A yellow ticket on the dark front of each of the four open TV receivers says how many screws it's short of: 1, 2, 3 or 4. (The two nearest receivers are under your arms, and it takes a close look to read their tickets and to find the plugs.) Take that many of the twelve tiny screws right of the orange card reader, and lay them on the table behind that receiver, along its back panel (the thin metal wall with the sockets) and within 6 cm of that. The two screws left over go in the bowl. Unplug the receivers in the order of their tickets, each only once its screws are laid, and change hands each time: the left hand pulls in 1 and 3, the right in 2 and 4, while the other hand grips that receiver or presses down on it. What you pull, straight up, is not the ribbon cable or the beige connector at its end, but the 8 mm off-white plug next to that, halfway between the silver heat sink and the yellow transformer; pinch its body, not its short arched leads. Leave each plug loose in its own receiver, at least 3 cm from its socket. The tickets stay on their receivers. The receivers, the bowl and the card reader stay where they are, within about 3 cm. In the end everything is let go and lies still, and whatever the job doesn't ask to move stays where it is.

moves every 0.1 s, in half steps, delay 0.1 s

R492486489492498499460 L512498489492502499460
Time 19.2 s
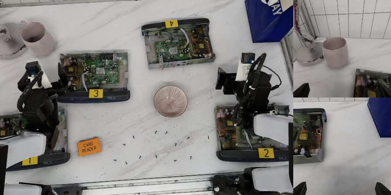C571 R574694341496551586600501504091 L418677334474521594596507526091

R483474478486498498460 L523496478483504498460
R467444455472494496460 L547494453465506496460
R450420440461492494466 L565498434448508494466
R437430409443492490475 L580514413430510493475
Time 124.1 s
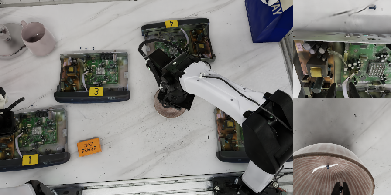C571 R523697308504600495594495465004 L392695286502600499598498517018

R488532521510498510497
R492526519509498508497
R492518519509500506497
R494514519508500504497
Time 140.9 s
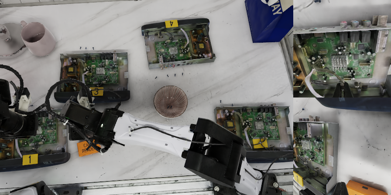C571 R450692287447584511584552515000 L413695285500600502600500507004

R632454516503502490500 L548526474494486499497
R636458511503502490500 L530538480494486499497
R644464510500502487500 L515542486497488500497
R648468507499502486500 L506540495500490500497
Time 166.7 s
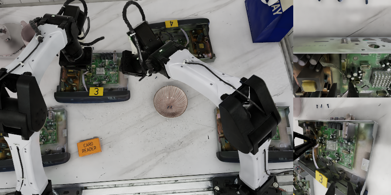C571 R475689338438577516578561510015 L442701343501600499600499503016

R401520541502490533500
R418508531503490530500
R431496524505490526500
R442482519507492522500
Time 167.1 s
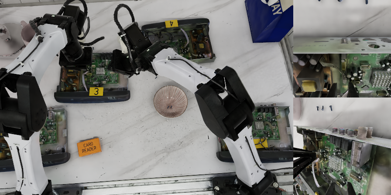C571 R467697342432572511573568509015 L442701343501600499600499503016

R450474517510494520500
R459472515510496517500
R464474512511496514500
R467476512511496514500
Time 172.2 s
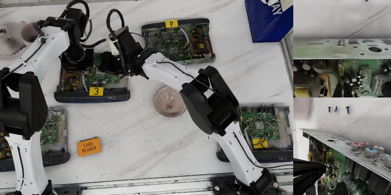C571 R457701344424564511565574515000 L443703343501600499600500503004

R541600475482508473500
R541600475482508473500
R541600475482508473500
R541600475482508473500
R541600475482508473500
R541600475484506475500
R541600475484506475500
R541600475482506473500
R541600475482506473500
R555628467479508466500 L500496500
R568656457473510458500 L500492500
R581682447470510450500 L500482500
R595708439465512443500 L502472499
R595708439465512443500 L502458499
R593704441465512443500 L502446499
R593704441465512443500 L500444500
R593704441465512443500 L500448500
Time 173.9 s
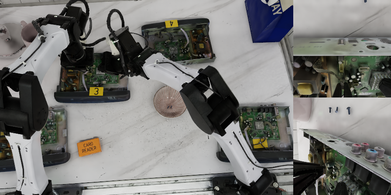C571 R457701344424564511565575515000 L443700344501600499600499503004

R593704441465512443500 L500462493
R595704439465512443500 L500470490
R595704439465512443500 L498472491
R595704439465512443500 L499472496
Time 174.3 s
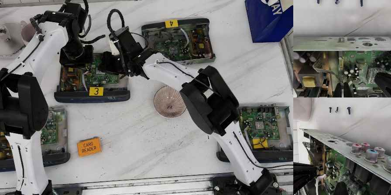C571 R456701344423563511564575515000 L443699344500600498600500503004

R595704439466512441500 L499472496
R595704439466512441500 L499472496
R595704439466512441500 L499474498
R595704439466512441500 L500474500
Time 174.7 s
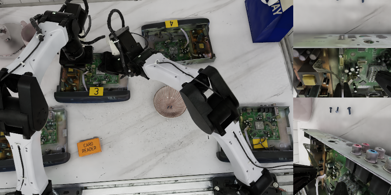C571 R456701344423563511564575515000 L443699343500600497600500503004

R595704439466512441500 L501474504
R595704439466512441500 L501478504
R595702439466512441500 L501488504
R595704439466512441500
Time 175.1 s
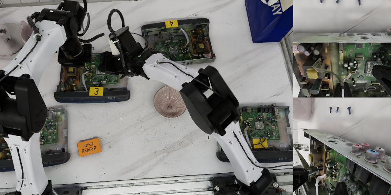C571 R456701344423563511564575515000 L443695343501600500600499503004

R595704439466512441500 L499506498
R595702439466512441500 L499506498
R595704439466512441500 L499506498
R595704439466512441500 L500506497
R595704439466512441500 L502506499
R595704439466512441500 L500506497
R595704439466514441500 L499506498
R595704439466512441500 L499506498
R595704439466512441500 L499506498
R595704439466512441500 L502506499
R595704439466512441500 L500506497
R595704439466512441500 L500506500
R595704439466512441500 L500504500
R595704439466512441500 L501502502
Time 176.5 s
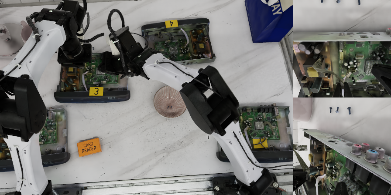C571 R456701344423563511564575515000 L443695343501600499600499503004

R595704439466512441500
R571652455475510456500
R547598470483506470500
R524548485491504484500
R502500499499500498500
R512488496
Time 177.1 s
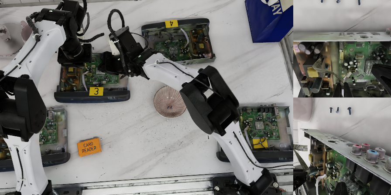C571 R456701344423563511564575516000 L443695343501600499600499503004

R522472493
R539462499500504490500
R551450502502506483500
R582436513507510472500
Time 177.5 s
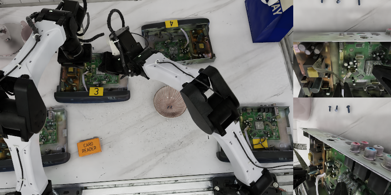C571 R458701343425566510566573514000 L443695343501600499600499503004

R606424528512512466500
R625426537513510463500 L515500496
R631434539510508460500 L530498490
R642452536508504457500 L556498481
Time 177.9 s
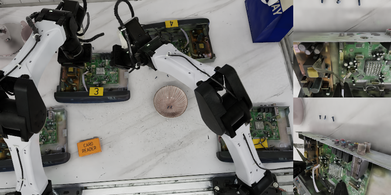C571 R473693349436576516577562513000 L444695343501600499600499504004

R650466530504502455500 L584500472
R658474524501500452500 L599500466
R662474526503500450500 L599498466
R666472529502498449500 L582500473
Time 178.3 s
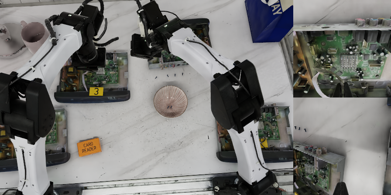C571 R494692356453587518589545511000 L459696339501600499600499501004

R669474526501498447500 L566504478
R675486524499498446500 L541516485501494502497
R680508521495498444500 L524530489
R663532511488496444500 L510538493
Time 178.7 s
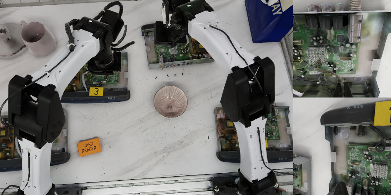C571 R517687364472594522596526511000 L468697336501600500600499502004

R640542508483494448500 L502540496
R602544496483492458500 L500536497
R575536487484492465500 L500534497
R553522481486494475500 L500526497
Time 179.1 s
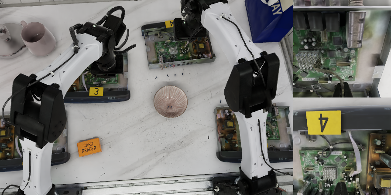C571 R533693368490598517599508512000 L468701336501600500600499503004

R539510486490496483500 L500522497
R532506486492498486500 L499516496
R528504487492500489500 L500514493
R524506485493500490500 L498514491
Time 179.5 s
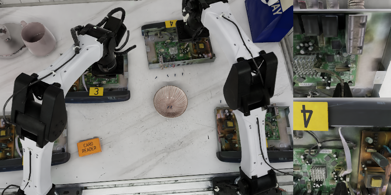C571 R535693368494599516599504514000 L468702337501600501600498503004

R521506484493500490500 L498512491
R521506484494500492500 L498512491
R521506484494502492500 L499506496
R519506486492502493500 L500502497
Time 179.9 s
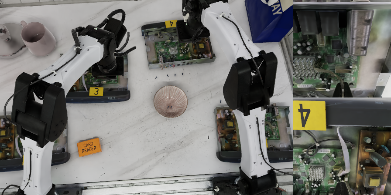C571 R536694368495599515599502515000 L468704336501600499600499503004

R515504486494502495500
R508500491
R502500496
hold
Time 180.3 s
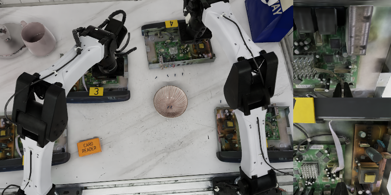C571 R538694366498599512599500514000 L468704335501600499600499503004

hold
hold
R499508498501500502516 L497500500500500500514
R498518497501502502516 L498500501500500500512
R497524500501502502512 L497500500500500500509
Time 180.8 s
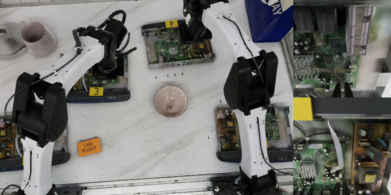C571 R539697365499600509599500514015 L468704335501600499600499503015

R494512509507502502500
R492502516511502504500 L500480500
R492500516511500504500 L500460500
R492490516510500503500 L512438506504504492500
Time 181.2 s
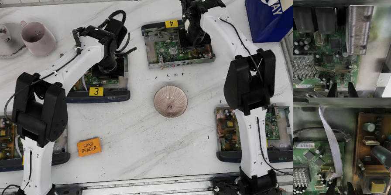C571 R539702364499600508599499514016 L468704335500600498600500503015

R492486516510502503500 L525420516510508483500
R492486516510502503500 L553402531516516468500
R492486516510502503500 L575384541521524454500
R492486516510500503500 L603382555528532444500
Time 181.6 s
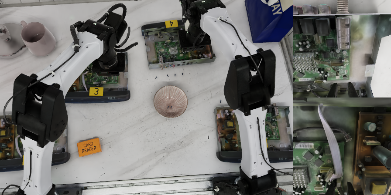C571 R539702364499600508599499514016 L473696339509600503600491499015

R492486516510500503500 L621394562533538441500
R492486516510500503500 L636424566531540442500
R492486516510502503500 L648450572533542443500
R494486515510502503500 L653486575531542444500
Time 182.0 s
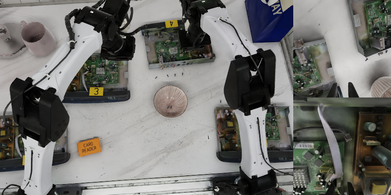C571 R539702364499600509599499514016 L490683350534593514593468481015

R495488516510502503500 L649508573529542446500
R498488507 L636516568532540446500
R502490493 L625510567537540445500
R504494485 L603502555536536451500
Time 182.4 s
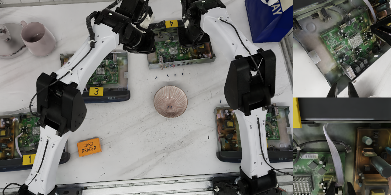C571 R538700368498599515599500513016 L508693358555583514581453464015

R504498485494500499500 L591494552537534455500
R502502486493500500500 L573484541533528463500
R503504488494500499500 L561476535529524468500
R501504492 L546468525525518474500
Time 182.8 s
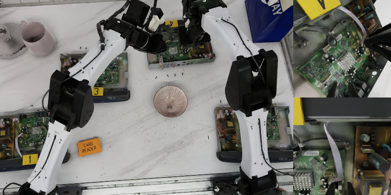C571 R538700367498599514599500513016 L516699363566573515570446453015

R499504496 L538464521523516478500
L531464514518512481500
L524470509515512486500
L522474506512510489500
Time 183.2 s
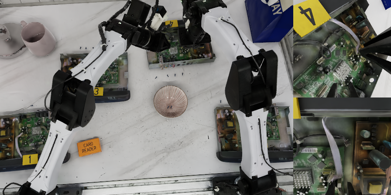C571 R539700366498599513599500513016 L519697365570569517566446448015

L521476504510510490500
L521476504510510490500
L518478504510508490500
L512482503507506492500
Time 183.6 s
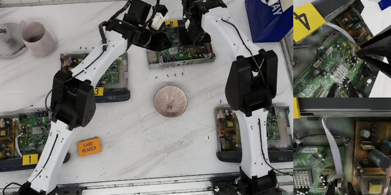C571 R539700366498599513599500513016 L520696366572567516563445445015

L507488502504502495500
L501494502
L500496503
hold
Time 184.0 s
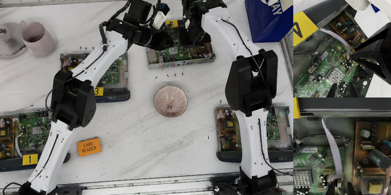C571 R539700366498599513599500513016 L522695366574565516561445443015

hold
hold
R497506500 L504508502500500500485
R494510499 L512518503500500500485
R496516501 L518526504
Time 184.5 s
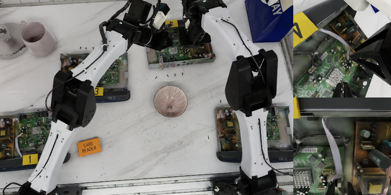C571 R539700366498599513599500513016 L522695366575565517561445443000

R497520500 L524536502
R499520498 L517540500
R499520496 L511538502
R498516497 L501538502498496504500
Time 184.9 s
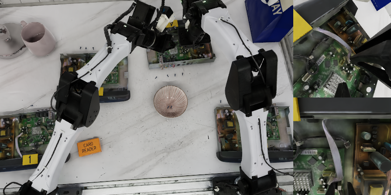C571 R538700366498599514599500513016 L525699366575565515559445441000

R498516497 L494542502496494505500
R499514496 L488556497492494509500
R499514496 L484568492488492511500
R499514496 L481570492488492514500
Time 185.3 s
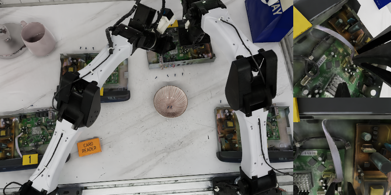C571 R538701366498599514599500512016 L525702366575564515560445442000

R499510498 L482562493490492513500
R499506498 L479572488486492515500
R499506498 L476578485486492518500
R499506498 L475584484484492519500
